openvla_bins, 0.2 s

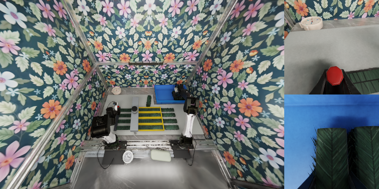R 440 16 1108, 2 19 98, 100 0 -2, 38. L -276 154 954, 12 -41 91, 99 10 -8, 25. Camera 898, 0 -63 -77

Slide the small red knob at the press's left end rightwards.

128 129 129 129 128 128 66 128 128 128 128 128 128 32
